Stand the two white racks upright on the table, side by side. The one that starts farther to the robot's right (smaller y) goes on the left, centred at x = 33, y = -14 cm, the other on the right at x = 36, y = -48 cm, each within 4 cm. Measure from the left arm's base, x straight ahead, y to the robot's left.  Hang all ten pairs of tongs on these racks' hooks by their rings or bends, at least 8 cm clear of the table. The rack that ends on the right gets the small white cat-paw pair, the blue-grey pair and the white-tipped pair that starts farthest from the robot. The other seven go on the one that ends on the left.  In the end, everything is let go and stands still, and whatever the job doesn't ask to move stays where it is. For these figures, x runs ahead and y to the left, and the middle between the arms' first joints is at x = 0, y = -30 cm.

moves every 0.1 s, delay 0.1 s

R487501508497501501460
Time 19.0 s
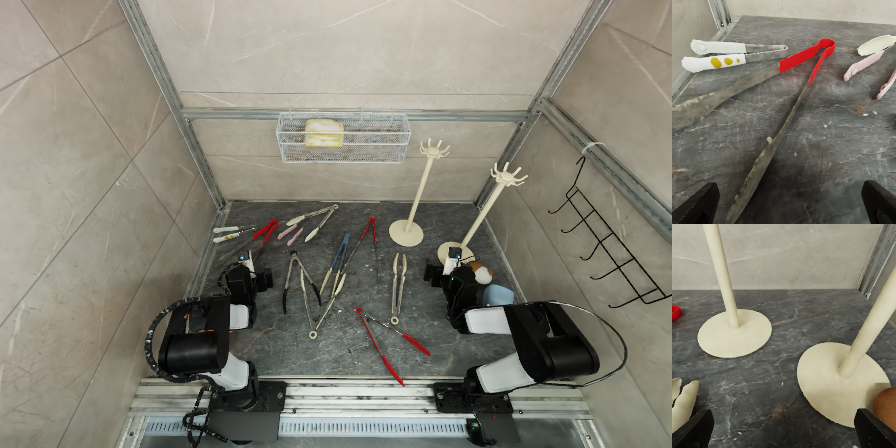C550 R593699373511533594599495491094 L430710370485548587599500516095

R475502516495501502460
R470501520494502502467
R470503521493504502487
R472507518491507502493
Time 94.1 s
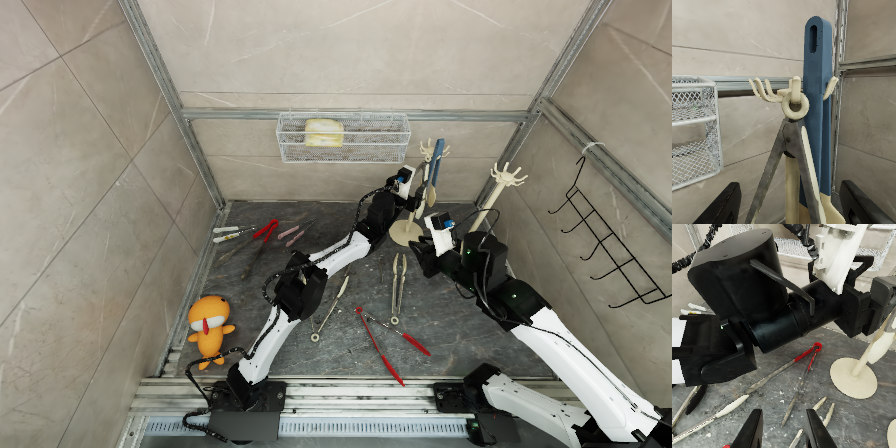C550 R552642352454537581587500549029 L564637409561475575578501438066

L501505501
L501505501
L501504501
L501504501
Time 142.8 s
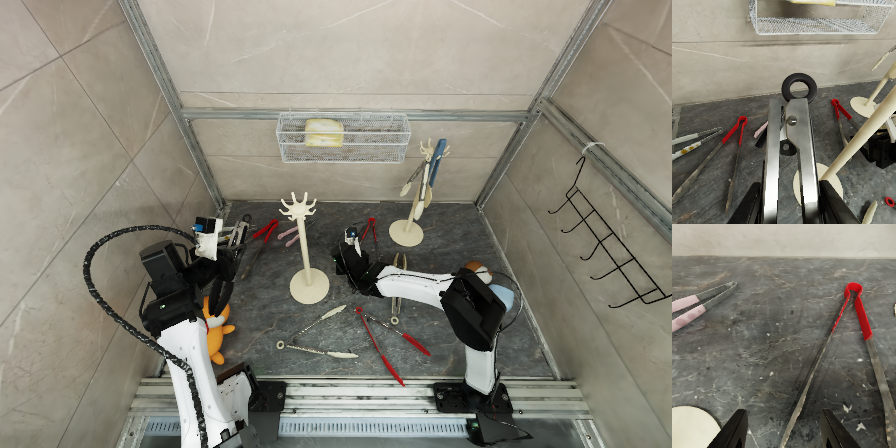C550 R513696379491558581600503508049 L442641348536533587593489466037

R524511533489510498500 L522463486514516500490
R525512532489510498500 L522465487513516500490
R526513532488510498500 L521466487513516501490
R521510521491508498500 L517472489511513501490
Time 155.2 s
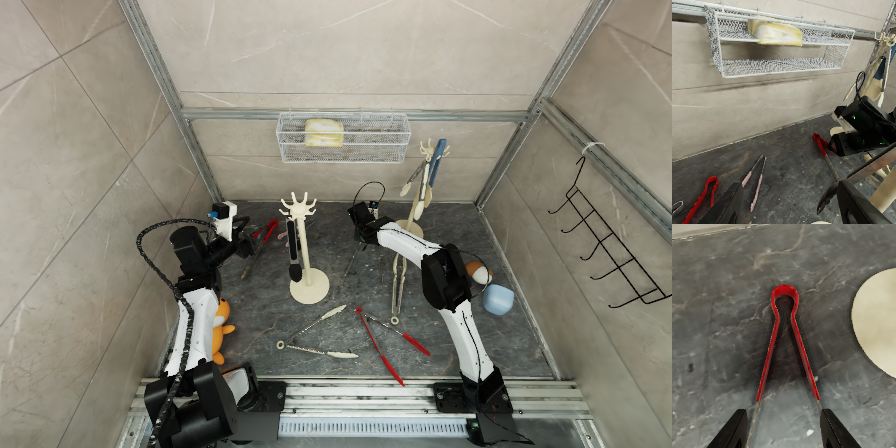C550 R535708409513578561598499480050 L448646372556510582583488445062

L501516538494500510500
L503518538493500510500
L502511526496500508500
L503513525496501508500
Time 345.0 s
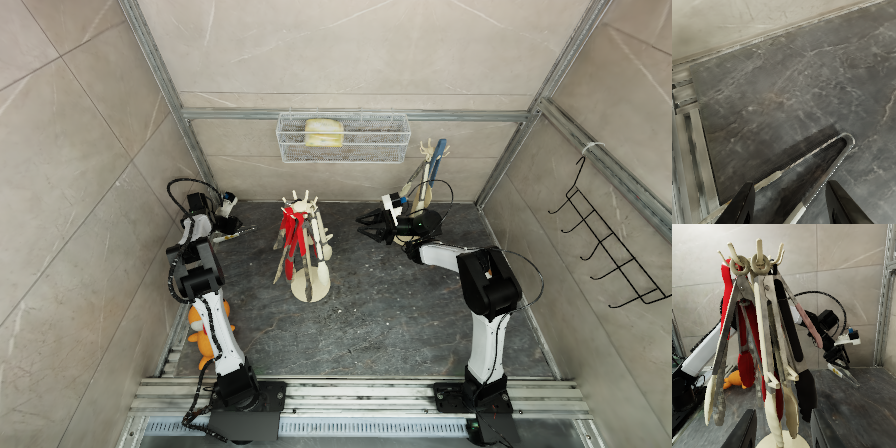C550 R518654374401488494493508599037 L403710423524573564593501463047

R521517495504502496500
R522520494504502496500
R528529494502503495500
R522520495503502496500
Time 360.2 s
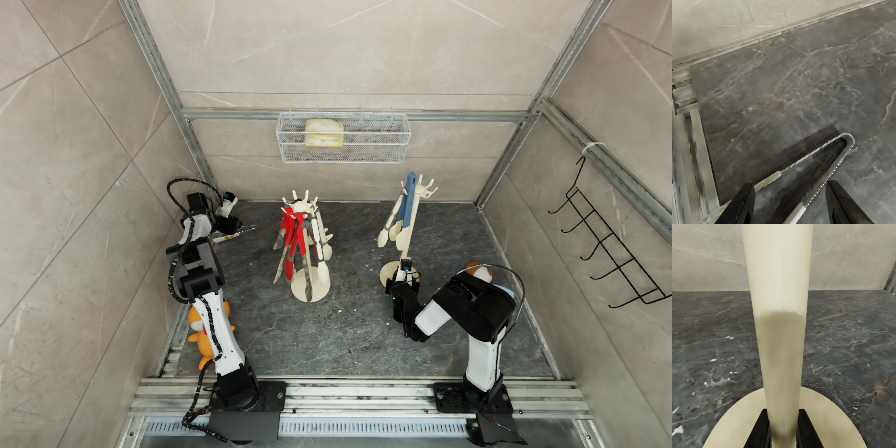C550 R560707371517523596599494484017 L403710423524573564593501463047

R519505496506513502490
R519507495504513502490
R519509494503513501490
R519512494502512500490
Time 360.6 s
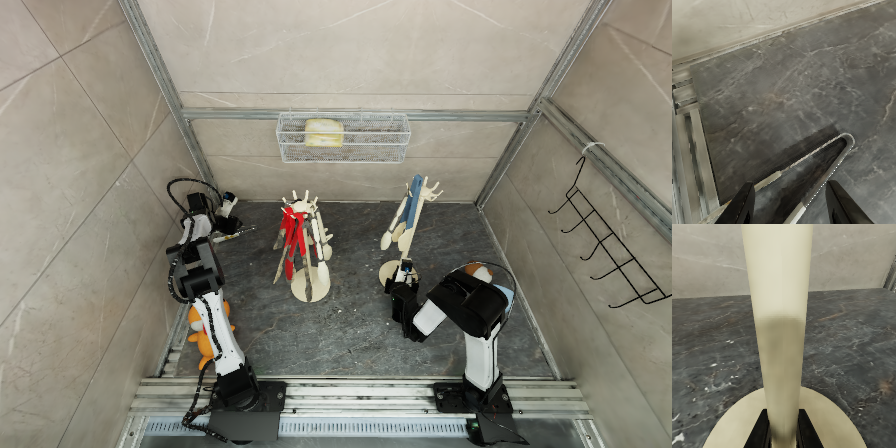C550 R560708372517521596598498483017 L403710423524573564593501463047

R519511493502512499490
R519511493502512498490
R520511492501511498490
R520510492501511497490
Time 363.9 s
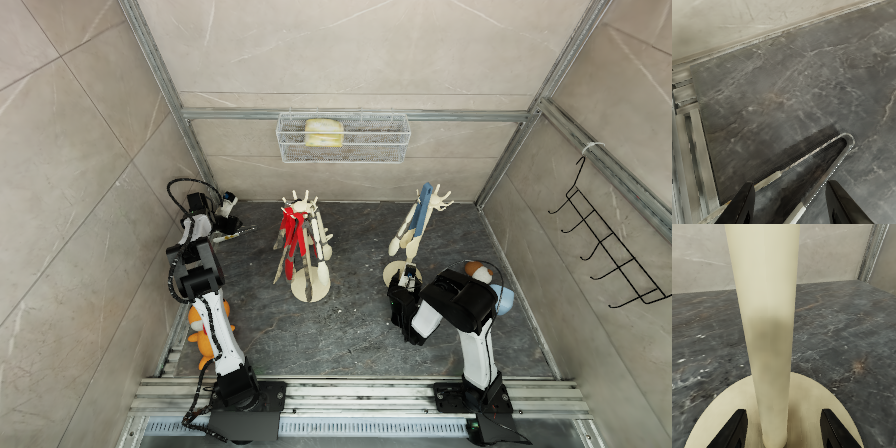C550 R565712369528520594596498472050 L403710423524573564593501463047

R497495502
R498497501
hold
hold
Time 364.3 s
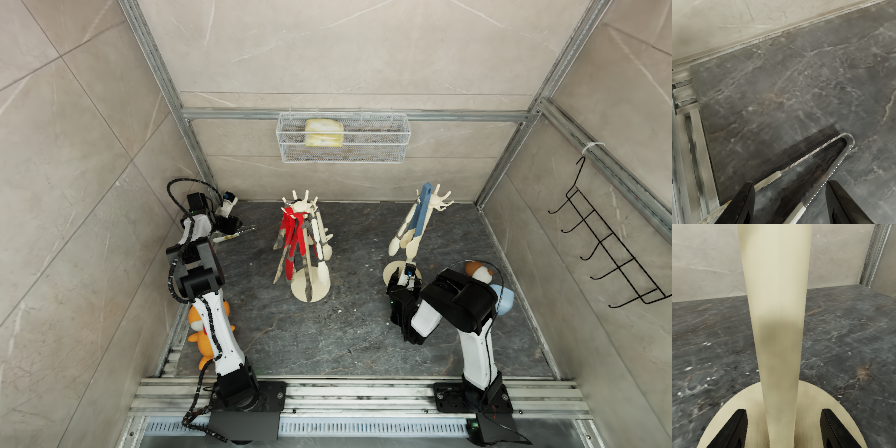C550 R564710370527518594596499472050 L403710423524573564593501463047

hold
R496499486 L500500500500500500540
R493496472 L500500500500500500540
R491494460 L500500500500500500528
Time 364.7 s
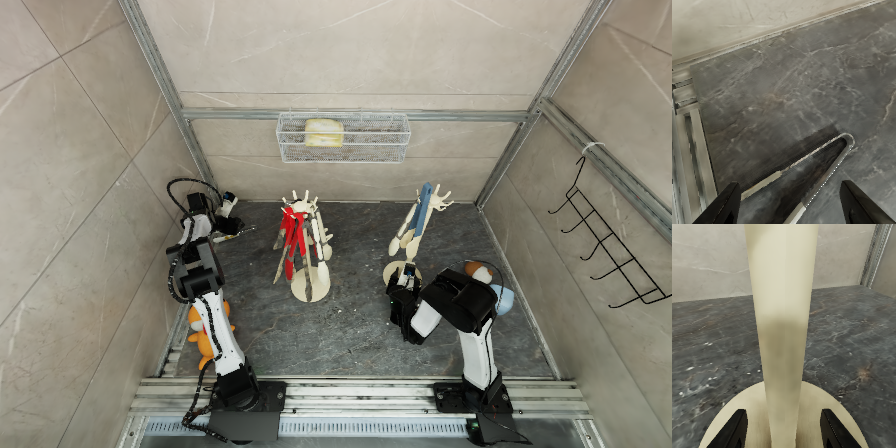C550 R563710369526518595596498474050 L403710423524573564593501463076

R494490454 L500500500500500500507
R499489458501505501500
R509490466497504501500
R517489473494502501500
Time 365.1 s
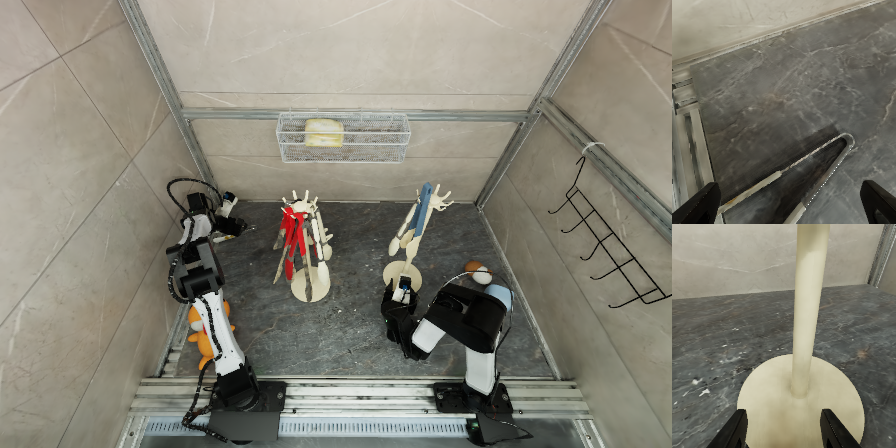C550 R556707356521518596598500479050 L403710423524573564593501463093

R522483483491500501500
R522482490489499500500
R521484496486496498500
R522489497484495496500
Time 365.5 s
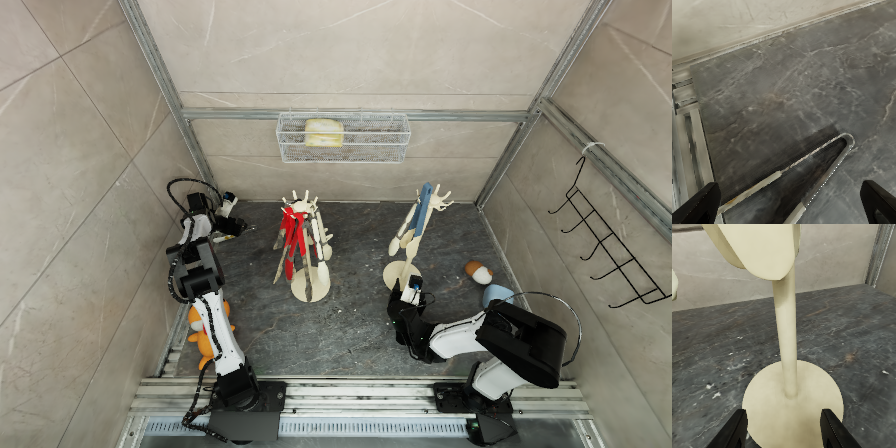C550 R560696353518522596598506480050 L403710423524573564593501463093

R520490497483493495500
R516487497483492496500
R516487495483491495500
R517488491483490495500
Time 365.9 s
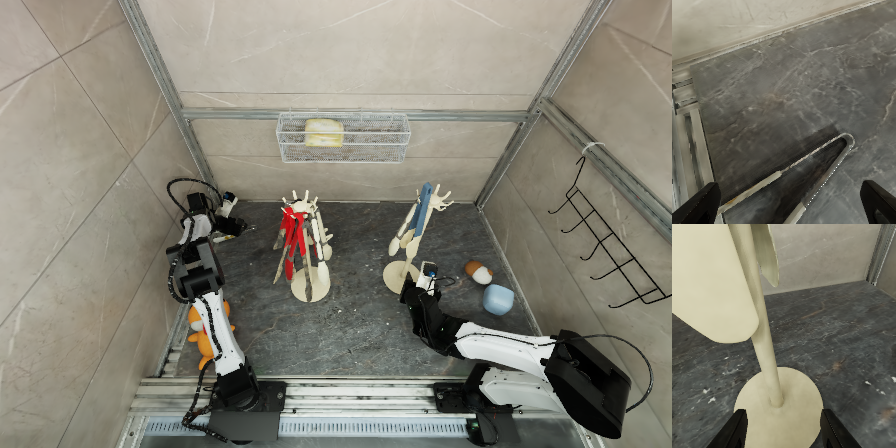C550 R566687354514532594598506483050 L403710423524573564593501463093

R518491485483489494500
R518493482483488494500
R518493478483488494500 L498501497496503502500
R518493476483488495500 L496502493491506504500
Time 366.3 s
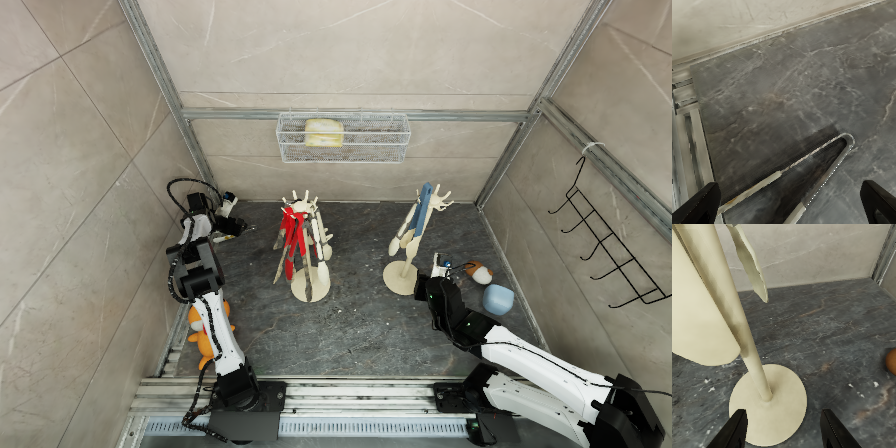C550 R572680351507541591599504491050 L403710423525573564593501463093

R519493472484487495500 L494505490488509505500
R519492468484487496500 L493517485484510505500
R519492463484486496500 L502542482483507503500
R516493462485486496500 L508556482484504501500
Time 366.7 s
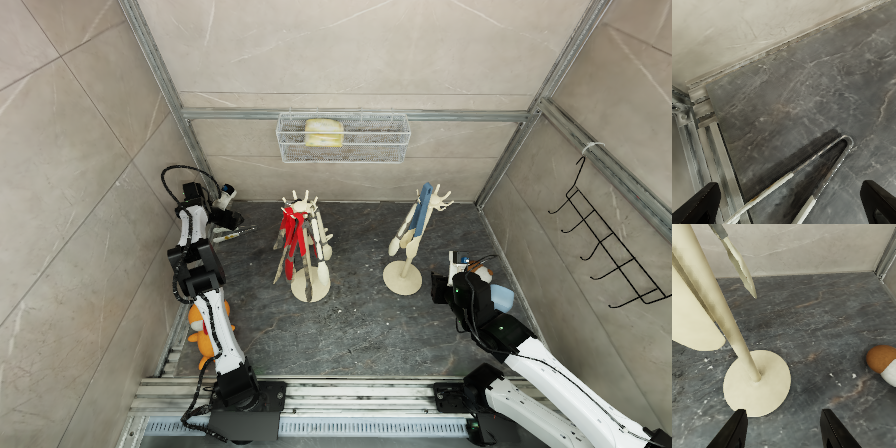C550 R579673345499550587600502499050 L401703425524576561590506456093

R512497465486487496500 L511556485488502499500
R507502467487488496500 L509547492492501499500
R504503470488490497500 L508537498495502500500
R503501473491492498500 L506530501497501501500
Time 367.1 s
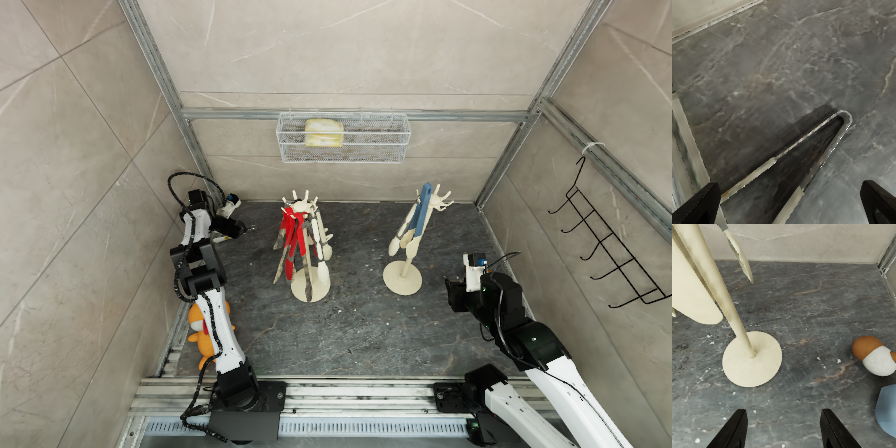C550 R585669337494558582600500508050 L403713421526581552589501454093

R504498477493493499500 L505528500
R504498480495495500500 L504528499497500500500
R503498482496495500500 L503525498497500500500
R501497483497495500500 L502524499497500500500
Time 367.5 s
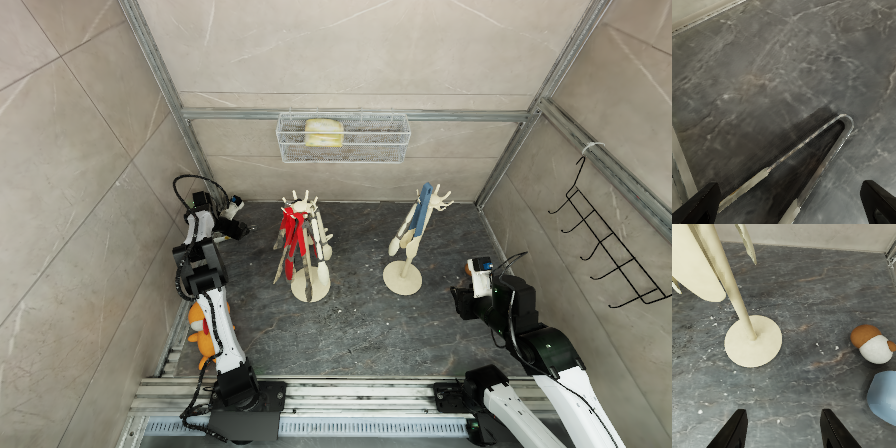C550 R586668332491562578599499513050 L405716422526581553588502453093

R501496485497496500500 L503525498496500500500
R502495486497497500500 L504525498496500500500
R502496487498497500500 L504526497496500499500
R501498489 L504526496496500499500
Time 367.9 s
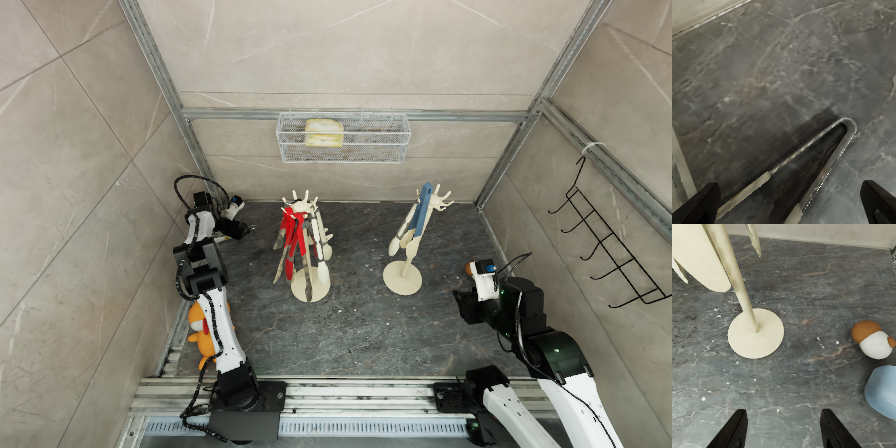C550 R587667329489564576599499515050 L405716422525581553588504453093

R500499491 L503525495495500499500
R499498493 L502524496495500499500
R499498494 L502522496496500499500
R500497495 L502522496496500499500
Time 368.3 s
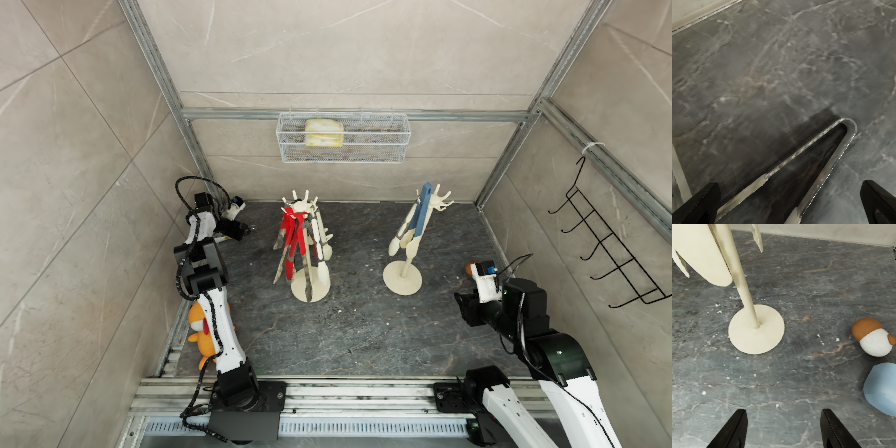C550 R587667328488565575599498517050 L405718422525581553588503453093

R500497495 L502517497497500499500
R500497496 L502513496497500499500
R500498497 L502510496497499499500
L501507496
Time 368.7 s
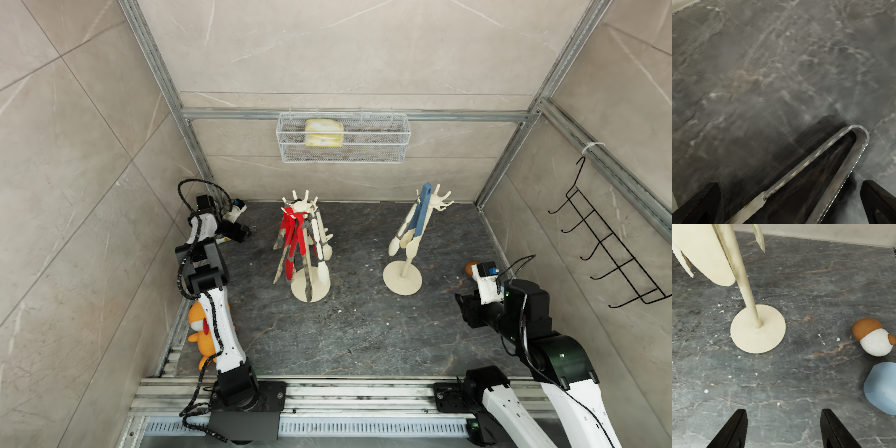C550 R587667327487565575598499517050 L405721422526582552588502453093

L501503497
L500501498
hold
hold
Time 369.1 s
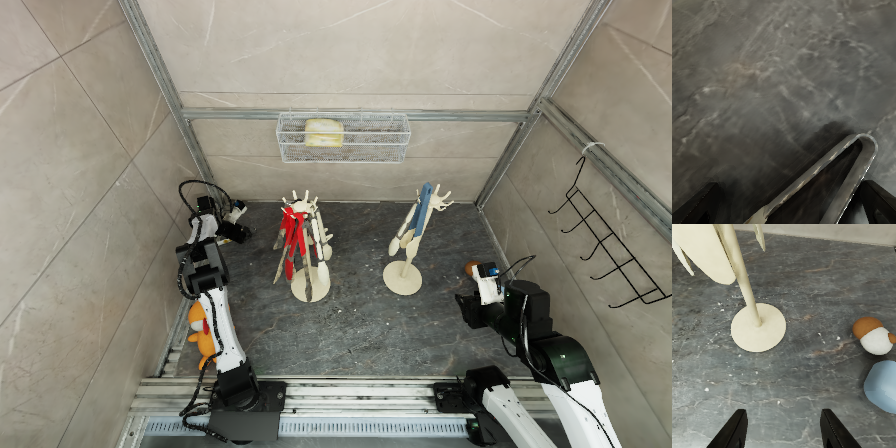C550 R587667326487565575598499518050 L406722422526582551588501453093

hold
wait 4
L500500499499501500460
L500500499500501500460
L500500500500500500460
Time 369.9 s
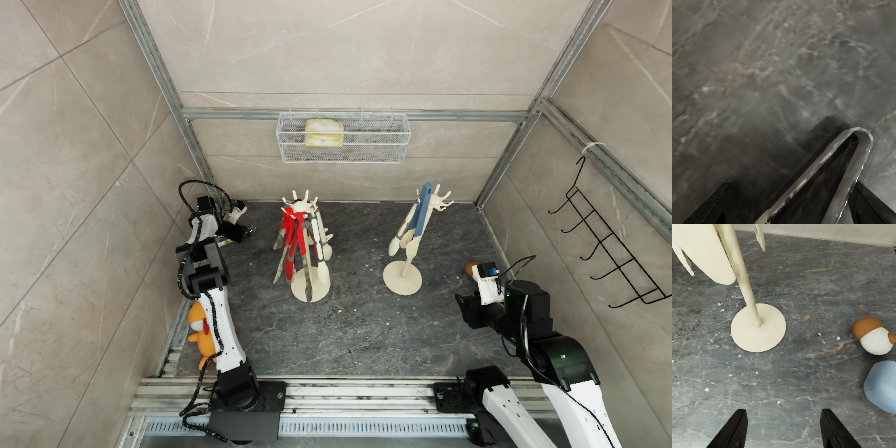C550 R587667326487565575598499518050 L406722422526582551589501454065

L499500501500500501460
L499500501500500501460
L499500501500500501474
L499500501501500501482
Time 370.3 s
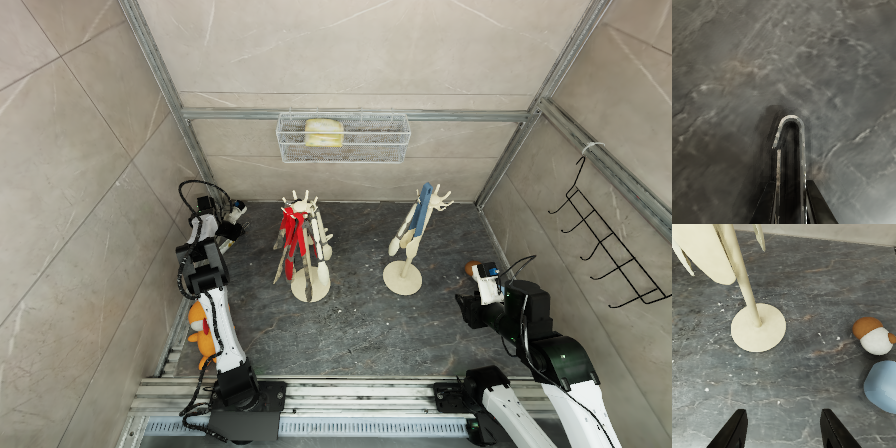C550 R587667326487565575598499518050 L406723421526582550589501454018

L499499501501500501482
L499500501500500500482
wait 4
L498484498
L497469494
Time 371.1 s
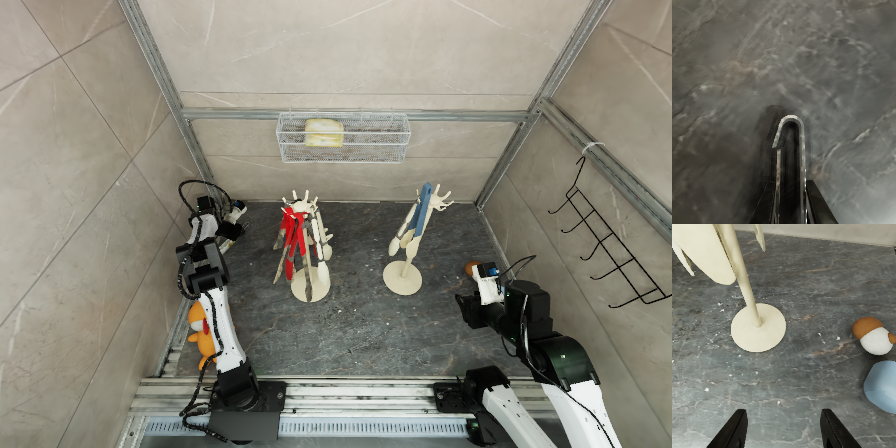C550 R587667326487565575598499518050 L406723421526583550589500454018

L497448492503500500490
L499427493506501499490
L498429497508501500490
L500411502514500499490
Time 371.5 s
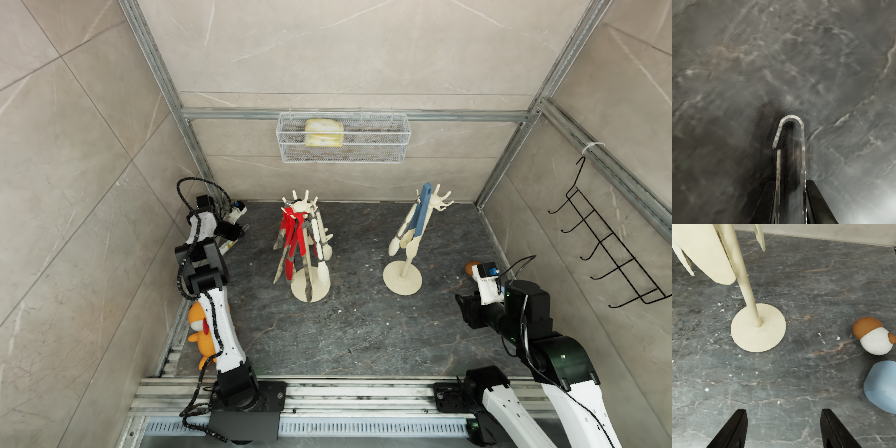C550 R587667326487565575598499518050 L407719417527585545589496454018

L501424504514500499490
L507415503516501497490
L515408503518501496490
L513421503516500496490
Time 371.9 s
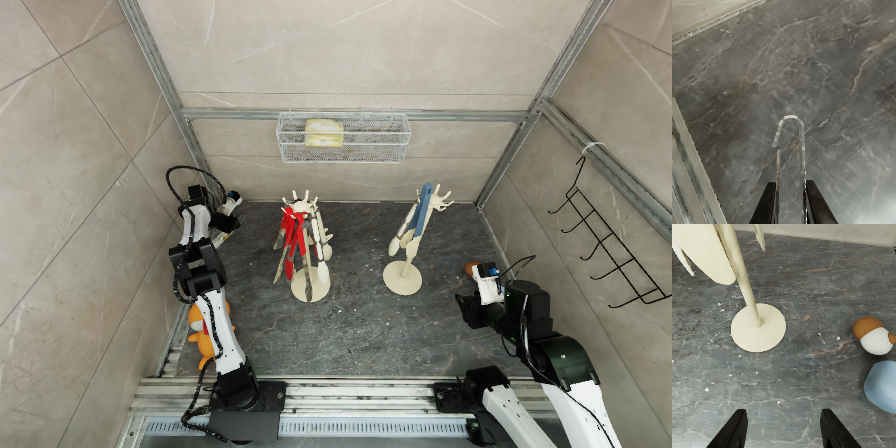C550 R587667326487565575598499518050 L407705417527582550589499454018

L519412504518500495490
L527410504518501494490
L524428503515501495490
L531421504516502495490
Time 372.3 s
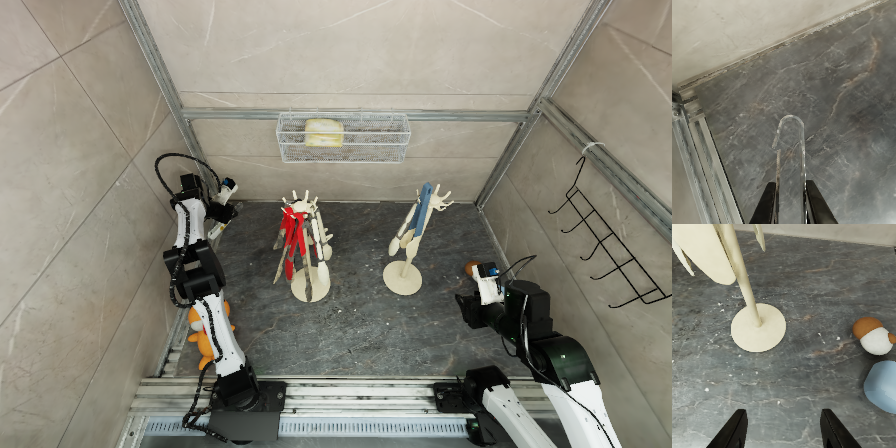C550 R587667326487565575598499518050 L409688418528576558589501455018

L537414504517502495490
L529424503516502495490
L533413502518502495490
L523426501516501496490
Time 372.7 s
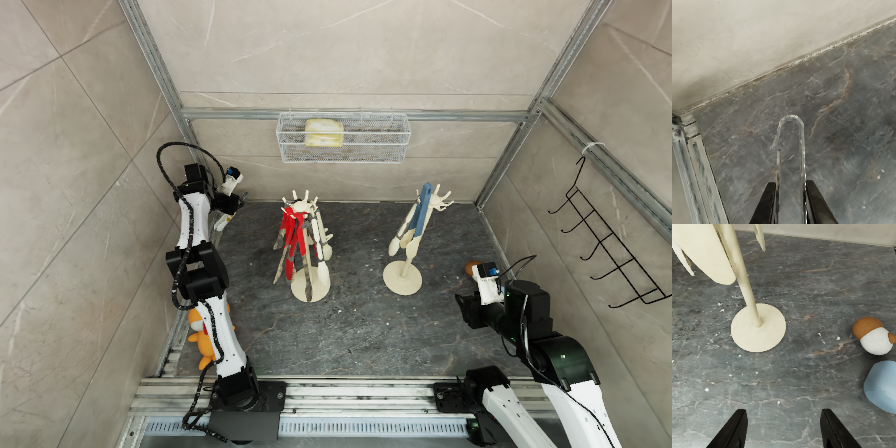C550 R587667326487565575598499518050 L418677419531572563589501454018

L530419500518501496490
L523431499516501497490
L532420499518502496490
L525430500517502497490
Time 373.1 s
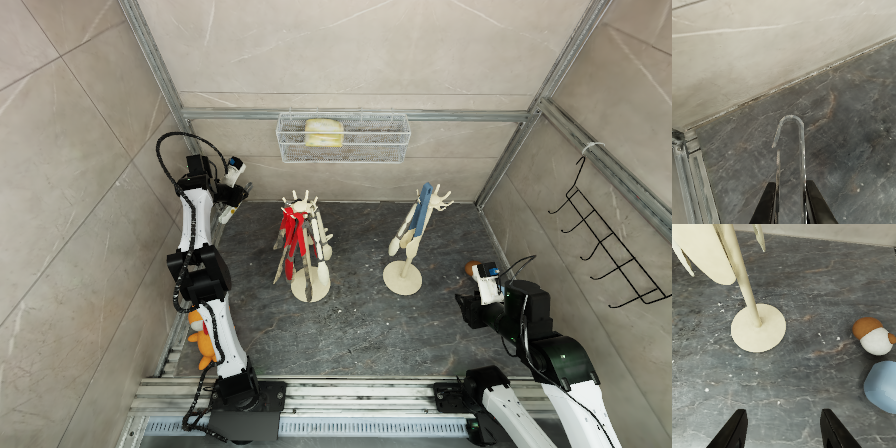C550 R587667327487565575598499518050 L424666420533567567589501455018

L531419499519502496490
L524428497518501497490
L532416497520501497490
L525425496519501498490
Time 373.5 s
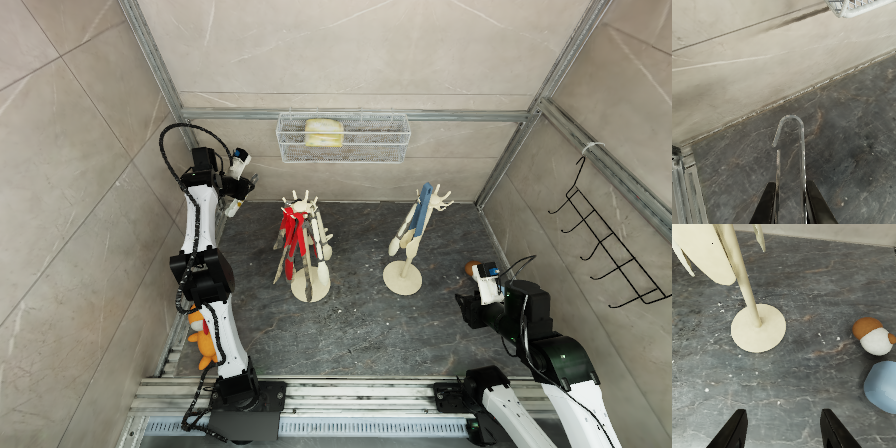C550 R587667327487565575598499518050 L431657420535562570589501455018

L532417496521501497490
L523430495518501498490
L530420494520500497490
L522428494519500498490
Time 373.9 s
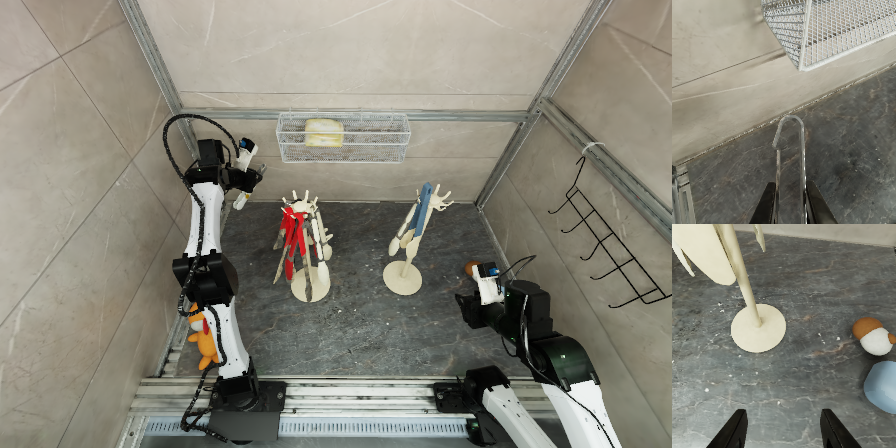C550 R587667327487565575598499518050 L440648421538557573589501454018

L531418492521500497490
L523426491519500498490
L531417490522499497490
L522427489520499497490
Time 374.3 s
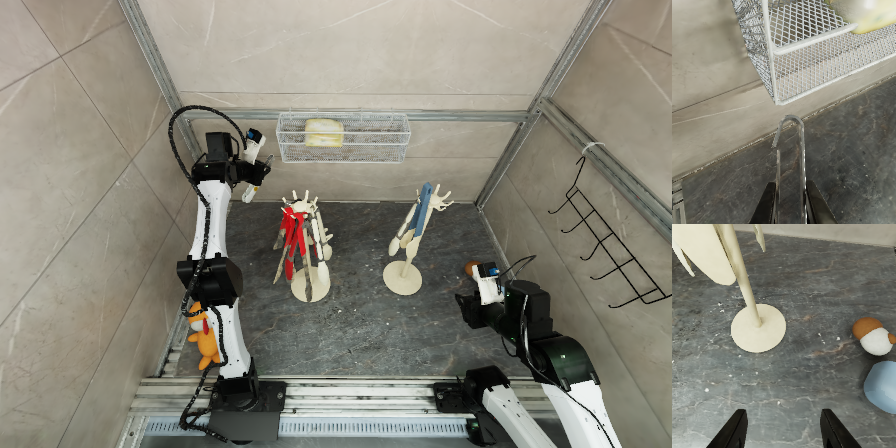C550 R587667327487565575598499518050 L448639421539551577588502453018

L532419487522499496490
L522428488520500497490
L530421486521499496490
L522429487519499496490
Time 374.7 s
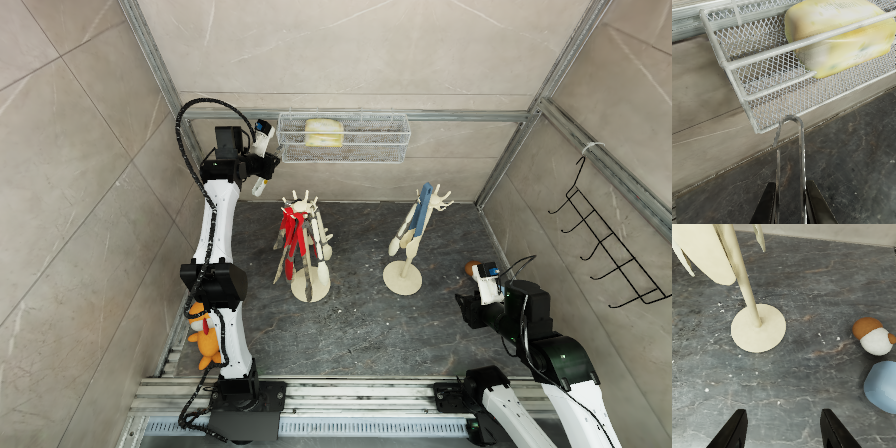C550 R587667327487565575598499518050 L457630420540545580588504453018

L531422483522499495490
L522433484519500496490
L531424481521499495490
L521432483519499495490
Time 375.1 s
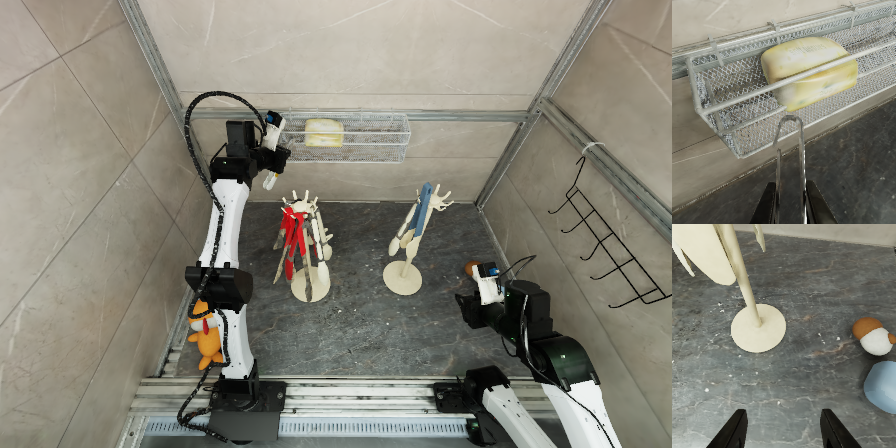C550 R587667327487565575598499518050 L467622419541538583588505453018

L530425479521499494490
L541423475522499493490
L531427476521499493490
L517432478519499494490
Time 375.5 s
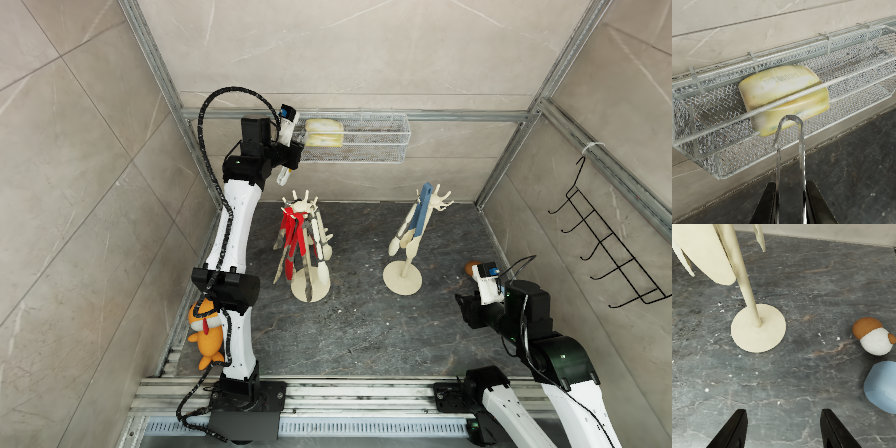C550 R587667327487565575598499518050 L479615417543532584588507453018

L512434478519498493490
L515434477519497493490
L528436474519498492490
L527440474518500493490
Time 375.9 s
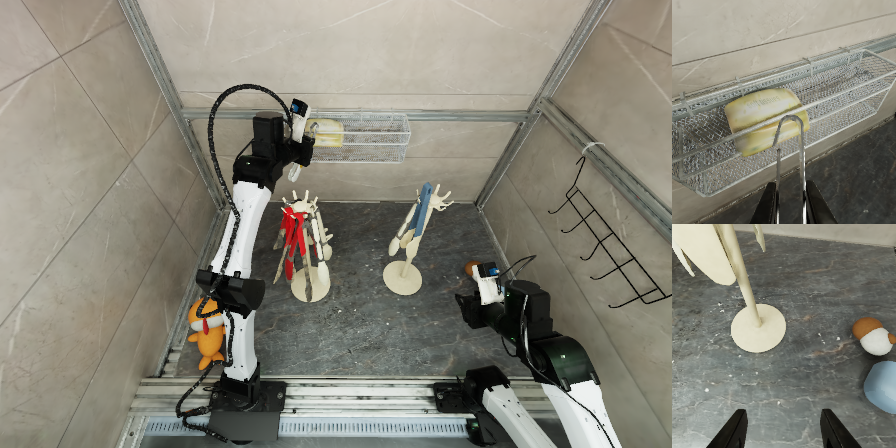C550 R587667327487565575598499518050 L487609415542526587589508454018

L526443472517499493490
L524446471516498492490
L525447469515497492490
L520448472515498492490
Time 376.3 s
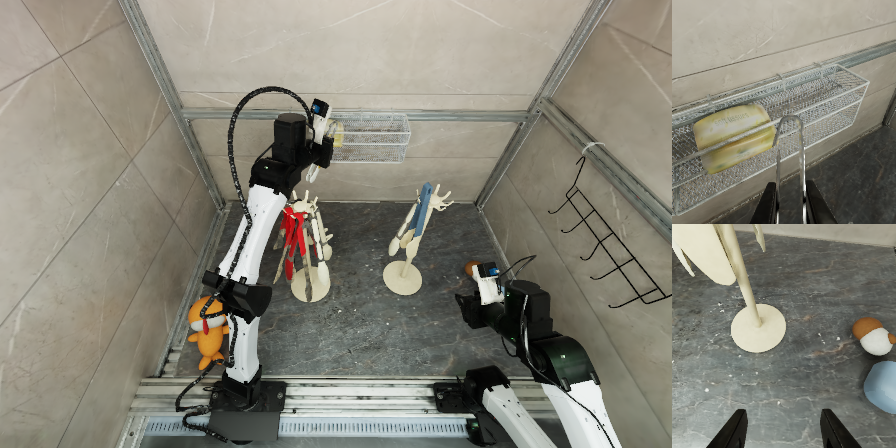C550 R587667327487565575598499518050 L499606410545522587588509453018

L519449468514498492490
L516452465513497491490
L518453460512497491490
L512452465512497491490
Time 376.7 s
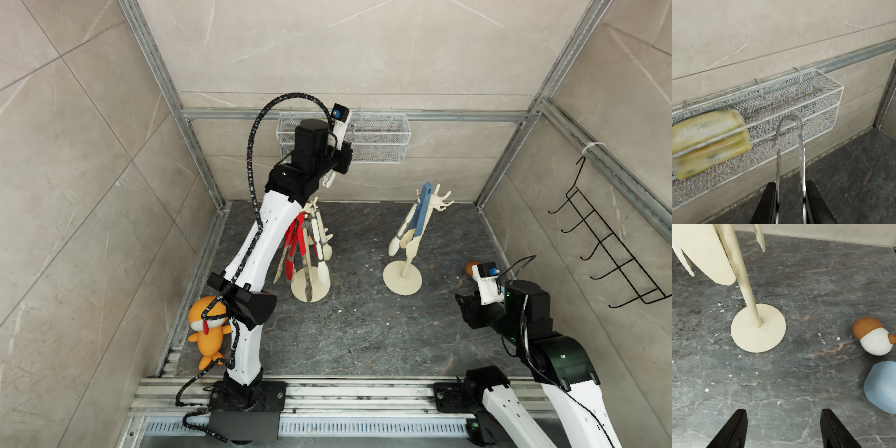C550 R587667327487565575598499518050 L511606404545521587587510453018

L512452463512498491490
L509457462510497491490
L511462458509497491490
L507460463510497490490
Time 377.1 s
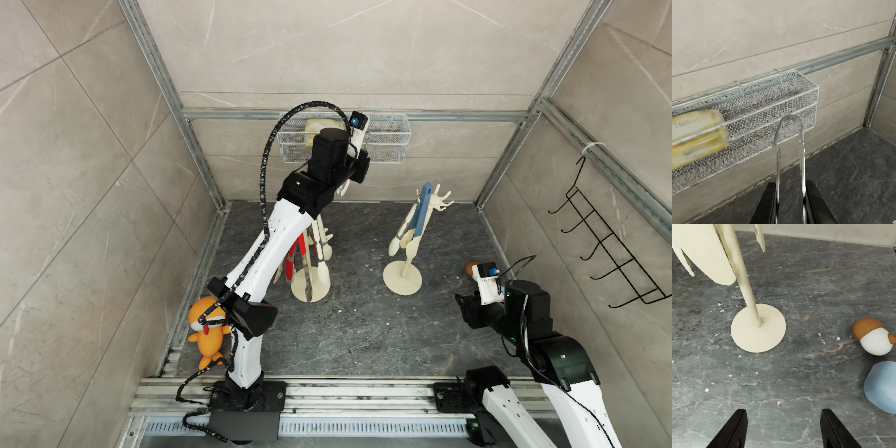C550 R587667327487565575598499518050 L520605395545521587587511452018

L507461462509498490490
L505462462509497489490
L507466459508497489490
L503465465508497489490
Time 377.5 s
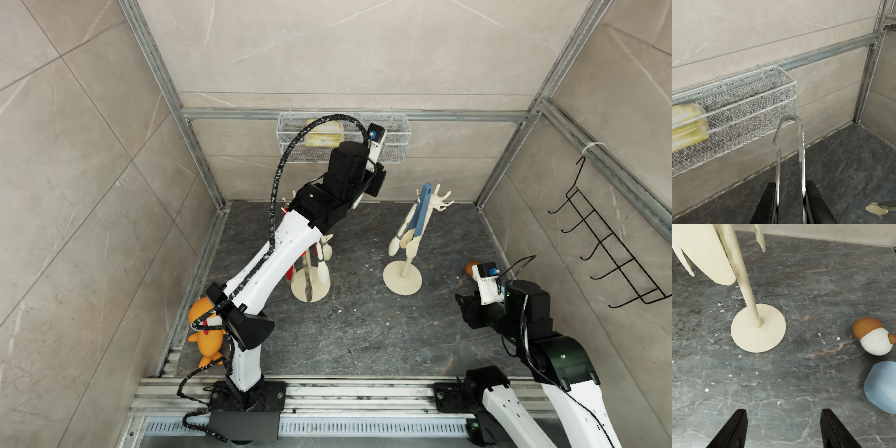C550 R587667327487565575598499518050 L527607385545522587587511452018

L504465464508497489490
L503467464507497488490
L505472461506497489490
L502469466507497488490
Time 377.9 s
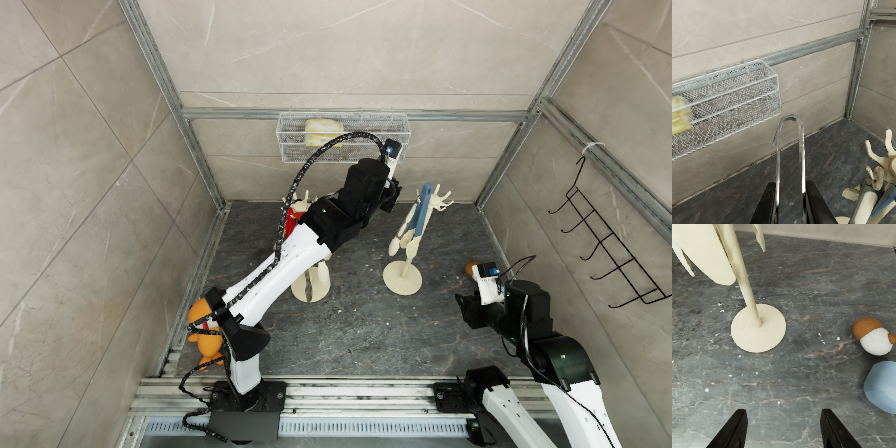C550 R587667327487565575598499518050 L535609375545523586587512452018

L501470467507497487490
L499473467506496487490
L501475463505496487490
L499471469505497487490
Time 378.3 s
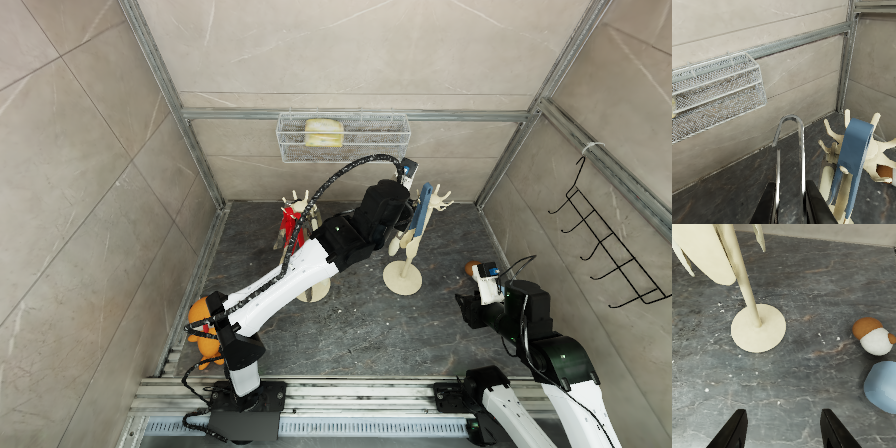C550 R587667327487565575598499518050 L541613365545524586586512451018

L500474470505497486490
L500478471504497486490
L502483467504496486490
L508486471503497486490
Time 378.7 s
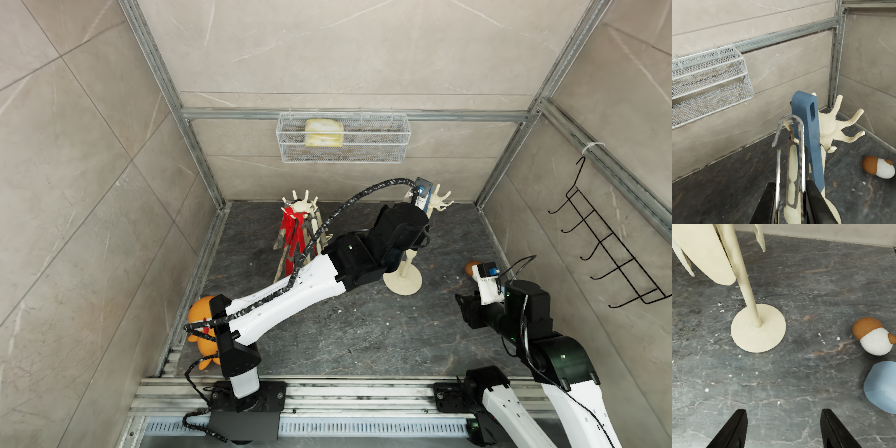C550 R587667327487565575598499518050 L547617355545524586586512451018

L508486479503496485490
L505484489503495485490
L501484496503495486490
L502488504503496488490
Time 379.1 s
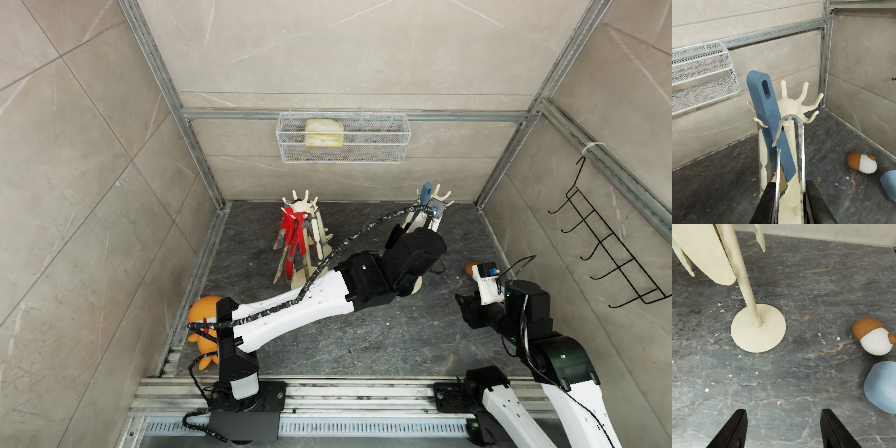C550 R587667327487565575598499518050 L552620347546522586587509451018

L503490508502497489490
L503489510502498490490
L502487509502498490490
L500484509503499490490
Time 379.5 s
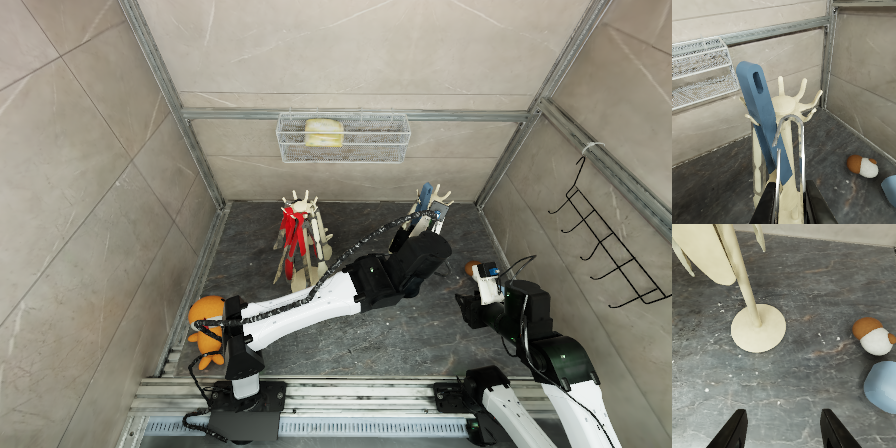C550 R587667327487565575598499518050 L554623348544522587588509453018

L499481509503499489490
L500480509503499489490
L501482508503500490490
L501483507503500491490
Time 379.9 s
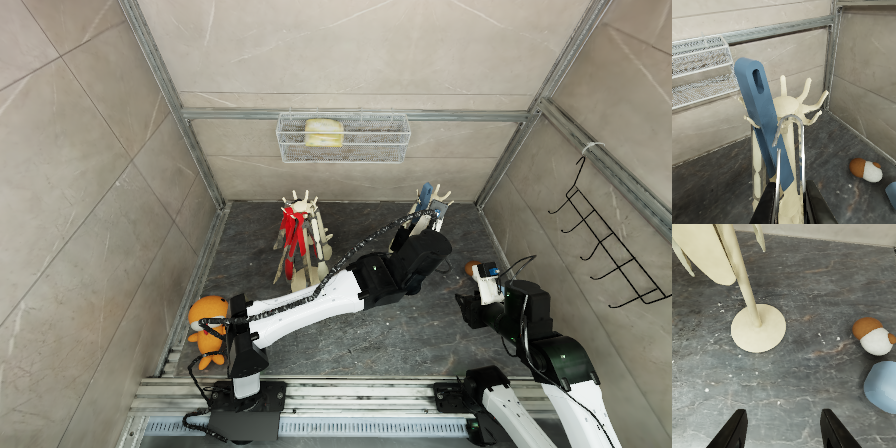C550 R587667327487565575598499518050 L555625351543522588589508454018

L499479504503501490490
L497477502503501490490
L497478502503500490490
L497478501503500491490
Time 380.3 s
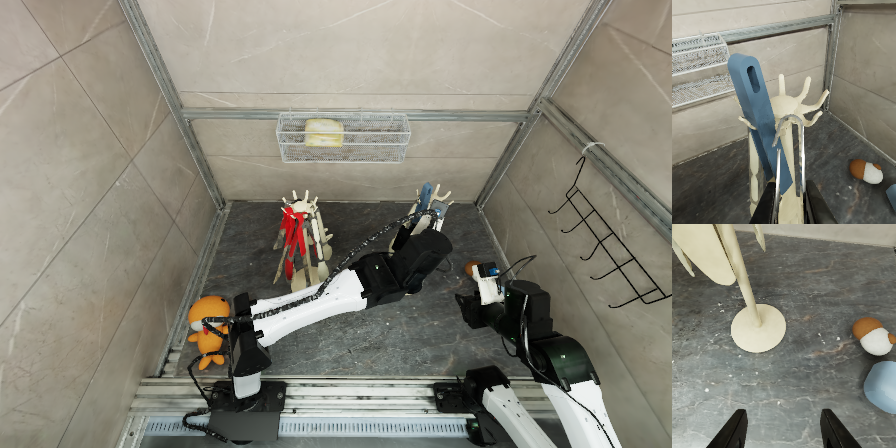C550 R587667327487565575598499518050 L556626352543521588589507454018

L497478501502500491490
L496480501502500492490
L496482500502500493490
L496484499502500494490
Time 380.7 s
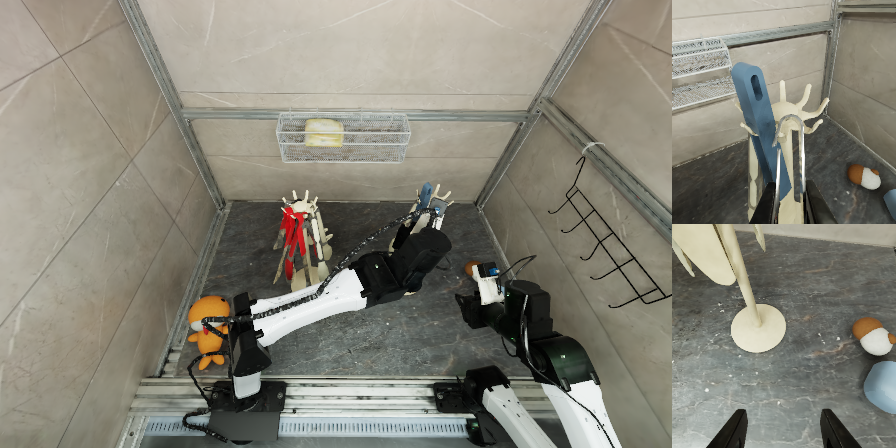C550 R587667327487565575598499518050 L556624353544519588589505454018

L496487498501500496490
L496490498
L496493498
L497495498
